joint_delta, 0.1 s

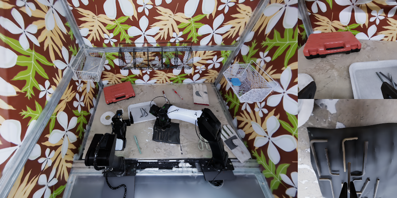R joints 51 122 94 -61 -1 62, 255 12 46, 0 0 -100, -21 -98 0, 2. L joints -5 85 8 67 -6 -3, 345 290 125, 98 1 -18, 2 -100 3, 94. Camera -118 114 892, 61 -1 -79, -5 -100 -2

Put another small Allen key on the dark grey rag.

R586510556486497577498
